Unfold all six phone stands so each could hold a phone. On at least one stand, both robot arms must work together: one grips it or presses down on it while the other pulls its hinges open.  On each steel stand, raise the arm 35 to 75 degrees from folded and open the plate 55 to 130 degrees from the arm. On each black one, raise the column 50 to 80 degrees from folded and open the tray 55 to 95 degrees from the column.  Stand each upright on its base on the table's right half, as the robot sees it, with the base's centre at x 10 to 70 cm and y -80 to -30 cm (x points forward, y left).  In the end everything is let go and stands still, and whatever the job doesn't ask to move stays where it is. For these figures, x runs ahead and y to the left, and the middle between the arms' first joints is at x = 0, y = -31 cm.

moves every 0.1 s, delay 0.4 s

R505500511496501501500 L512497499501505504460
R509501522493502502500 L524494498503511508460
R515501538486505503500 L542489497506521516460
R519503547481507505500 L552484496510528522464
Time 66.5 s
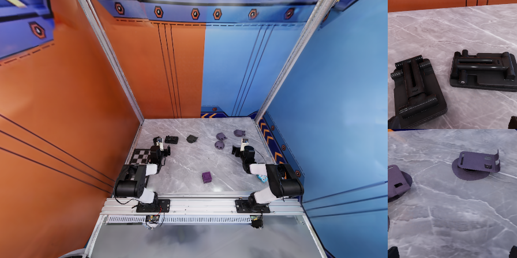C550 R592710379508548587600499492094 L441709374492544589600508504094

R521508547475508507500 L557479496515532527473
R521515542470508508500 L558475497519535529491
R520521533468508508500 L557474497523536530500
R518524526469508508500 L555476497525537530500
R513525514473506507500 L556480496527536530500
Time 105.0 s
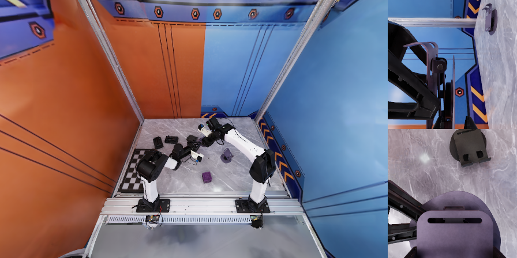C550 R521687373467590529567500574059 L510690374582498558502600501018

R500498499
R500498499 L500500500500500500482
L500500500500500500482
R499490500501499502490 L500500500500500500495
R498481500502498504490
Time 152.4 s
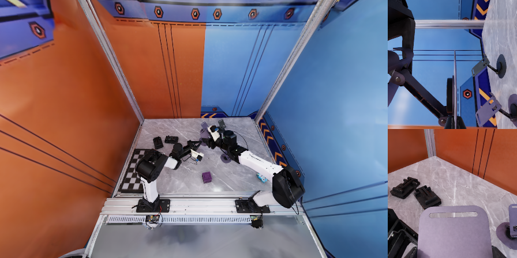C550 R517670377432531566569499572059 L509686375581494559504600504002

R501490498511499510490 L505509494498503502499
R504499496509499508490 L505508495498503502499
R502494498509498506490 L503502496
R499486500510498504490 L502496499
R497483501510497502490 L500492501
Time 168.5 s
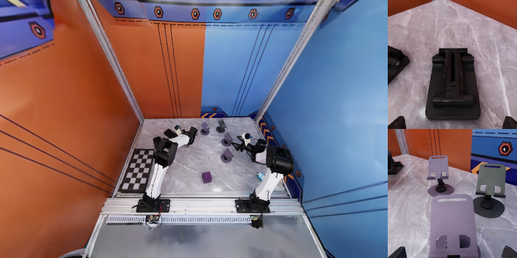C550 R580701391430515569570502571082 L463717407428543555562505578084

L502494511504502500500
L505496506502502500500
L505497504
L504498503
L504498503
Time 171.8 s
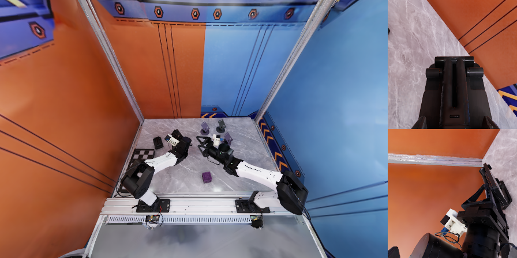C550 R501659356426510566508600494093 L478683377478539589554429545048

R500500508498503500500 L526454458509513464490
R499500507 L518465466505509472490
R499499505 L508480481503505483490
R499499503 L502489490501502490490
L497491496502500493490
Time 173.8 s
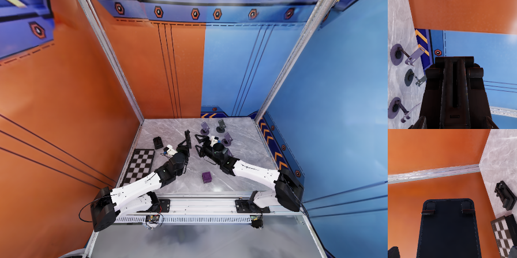C550 R501661359431514571504599484093 L494655351523518596501402518048

L521501484500509501490
L522501482500509501490
L518501485500507501490
L514501487500506501490
L507501494500503501490
L503500497
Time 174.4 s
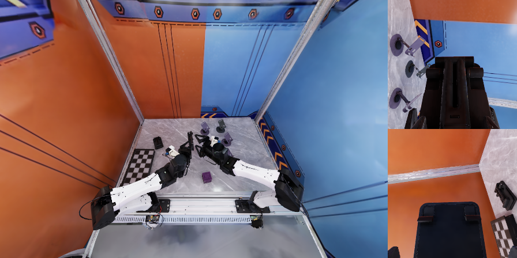C550 R501661359431514571504599484093 L500655346530518594502402518048

L500501499
L500500499
R500500500501500500461 L500500500
R500499500501500500461
R500499500501500500480
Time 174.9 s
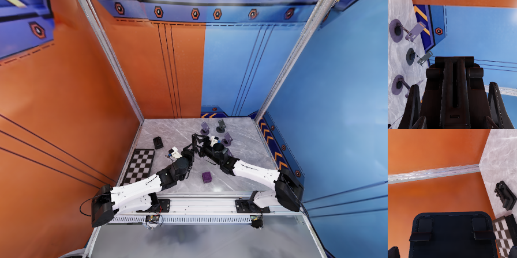C550 R501661359431514571504599484093 L503655343535518592503402518048

R500500500500500500485
R500499498500495501485 L496500497500505500490
R499499496500490502485 L491499495500510499490
R497498492500482503490 L486498490500520498490
R497497490500476504490 L483497488499526497490
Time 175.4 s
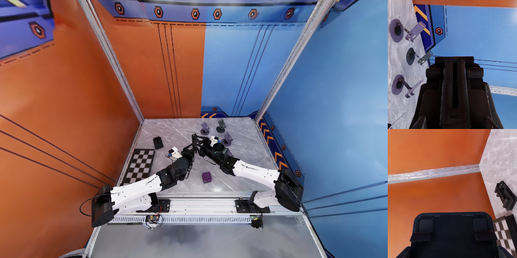C550 R501661359431514571504599484070 L503655343535518592503402518048

R498498487500472505490 L483497485499531497490
R497498483500469505490 L487498481499534496490
R496499481500467505490 L493499478498536496490
R496498480499466505490 L497498475498538495490
R496496478500466505490 L505495471498539494490
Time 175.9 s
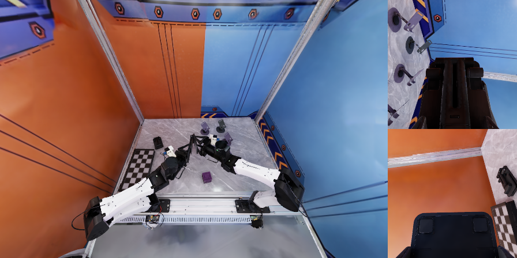C550 R499659357418512556504599485070 L495654340553516583504402517048

R496493476501464506490 L512493465499541493490
R496491474501464506490 L521491459500544493490
R496490473502463507490 L525489457500545492490
R497487472503463507490 L526487457501544492490
R498486470503463507490 L526486457501542493490
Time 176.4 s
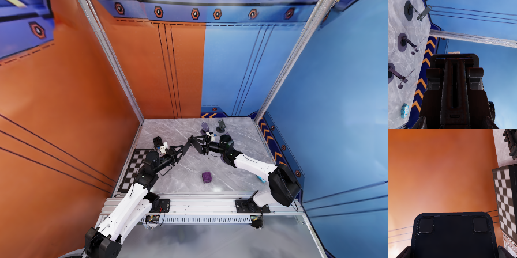C550 R498660353403507523504598483070 L487653335579515559505402518048

R499484472503469507490 L522486462501536494490
R500483474503474506490 L518486468501531495490
R501484479504482505490 L511488477501522496490
R502486486504489503490 L506490486501514497490
R502488490503494503490 L502492491501508498490
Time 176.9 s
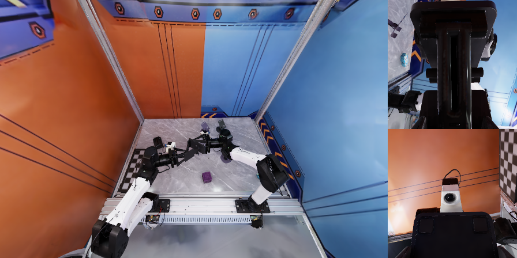C550 R497660348401501484504598482070 L493652325598508520505402517048

R502488492503496502490 L501493494501505499490
R501490494503497502490 L501495496501504499490
R501491495503497502490 L501495497500503499490
R501492496503498502490 L501496497
R501494497503499502490 L500497499
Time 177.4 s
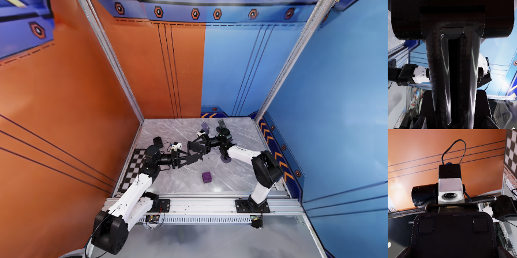C550 R497658344404498471503598482070 L495650320600505504504401516048

R500495498
R500496499
R500497499
R500497499
R500498500
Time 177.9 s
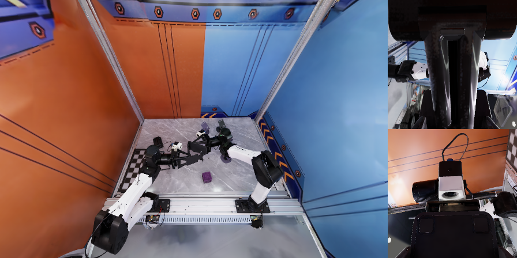C550 R498656342405497468503599483070 L495649319600504500504401514048

R500498500
R500498500
R500498499
R500498499
R500498500
R500498500
R500498500
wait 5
R500498499501500500524
R499498500501500500524 L501500500
R500500500498500499518
R500507502491500496500 L500501500503500501490
R512509518490505495500 L500503500
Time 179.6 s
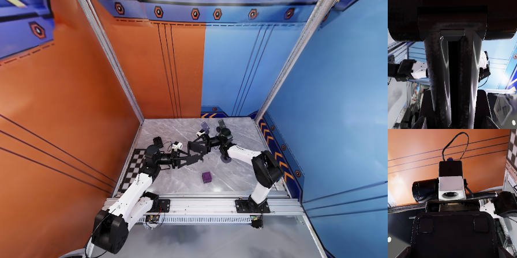C550 R497656342405497468501599487076 L495649319600504500504401516048

R524509533489510496500 L500503500
R541508549490516496500 L500503499
R554507560491520497500
R560508559492521498500 L504508505498500502490
R562508554492520498500 L508514510493500503490
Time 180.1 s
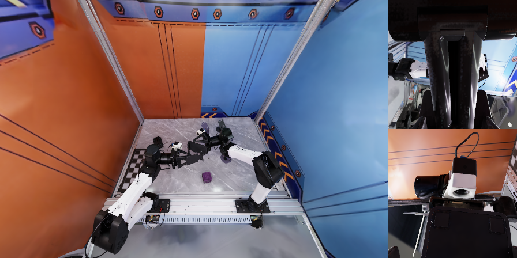C550 R499654344404496471498600493093 L495649319600505501504402517048

R561508546492519499500 L517528525479500509490
R560508541492518499500 L523535536469500514490
R549508531492514499500 L526539543461499518490
R539508523492511500500 L526542541457499520490
R522508513492506500500 L524544537454499521490
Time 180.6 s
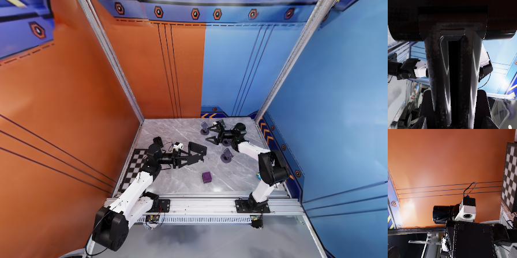C550 R523654369400496501496600493093 L498653322600509499509404526048

R510507506492502500500 L523545533451499521490
R503507502492500500500 L522548531448499522490
R502508502492500500500 L521549529446499522490
R502508502492500500500 L521555526446499522490
R502508502492500500500 L519559523446499522490
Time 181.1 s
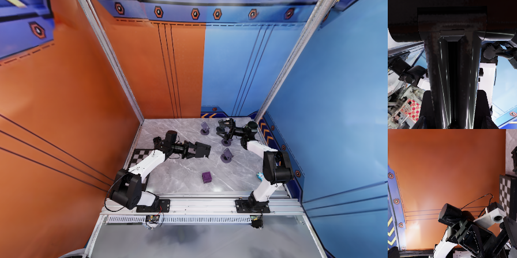C550 R538654378401496516495600493093 L511667345595530490528433569048

R502507501493500500500 L512555509458499516490
R501506500494499500500 L505547497470499510490
R501504500496499500500 L498531486479499506490
R501503500 L499519487485499503490
R501502500 L499513488488499502490
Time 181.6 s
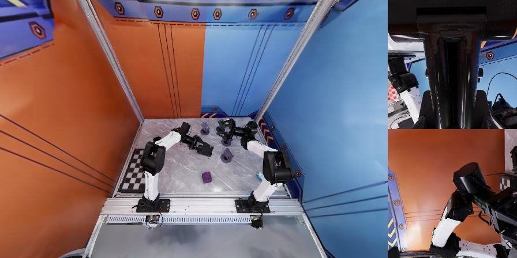C550 R538655378401497517495599490093 L522689366586542472538484591048

R501502500 L499512488488499501490
L499511488488499501490
L499510488488499501490
L499509489489499501490
L499509488489499502490
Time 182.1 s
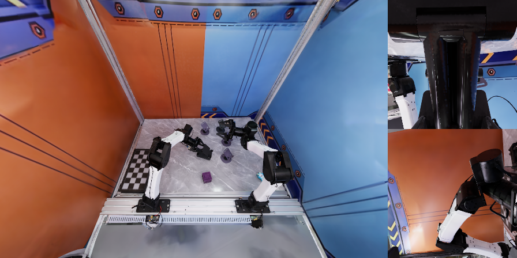C550 R538655378401497517495599486093 L522695366585543469538493592048

L499507489490500501490
L500504492492500500490
L500501495494500499490
L500499496496500499490
L500499497
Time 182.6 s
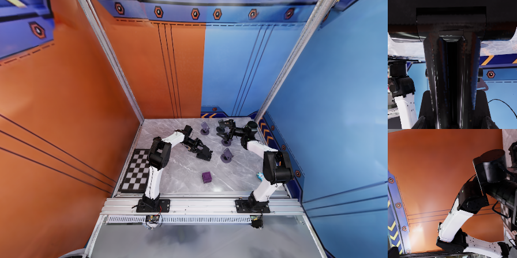C550 R538655378401497516495599486093 L522697365584543468537498593048

L500499498
hold
hold
hold
hold
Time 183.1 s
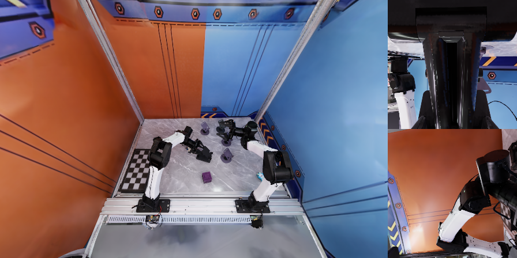C550 R538656379401497516495599485093 L522698363584541466537502593048

hold
L500500501501500500535
L500500500501500500535
L500501501501500500524
L499502501
L488498504
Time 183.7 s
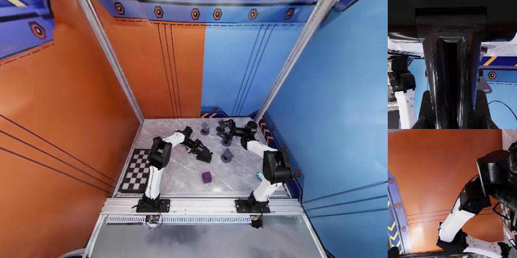C550 R538655379401497516495599486093 L522698363585540465537503593058

L477493508502500501500
L460492506516501505500
L445492508531501508500
L438496501543502513500
L439493498551503516500
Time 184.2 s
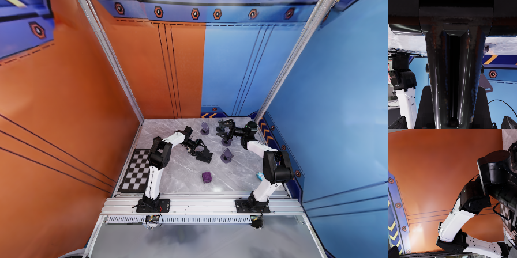C550 R538655379401497516495599486093 L521697362584540464538504593081

L445494501555505518500
L447500506557505521500
L448505512555504524500
L447506516555503527500
L447503522554502529500
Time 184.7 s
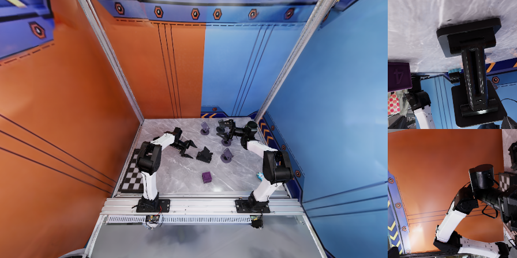C550 R538655379401497516495599486093 L501696357579559482539474588081

L446500526553502531500
L445498531551500534500
L444496534550499536500
L443495537547497539500
L441491539545496540500
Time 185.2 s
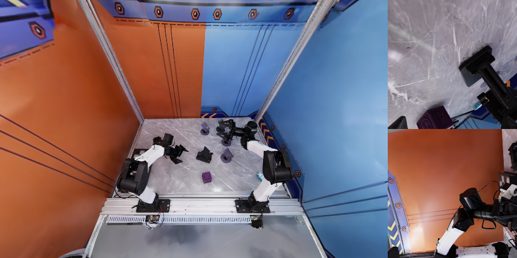C550 R538655379401497516495599486093 L484702351560578516556445562081

L439488543543494542500
L438484544542492543500
L436481546539489545500
L434477547538487545500
L431476550534485545500
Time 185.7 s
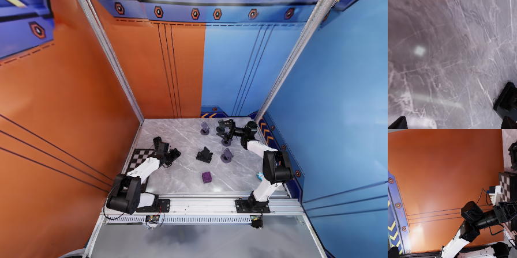C550 R538655379401497516495599486093 L469710353529582550579450536081

L428477549531482545500
L435473545526483539500
L443468539524484533500
L459462529521487522500
L472462521518490515500
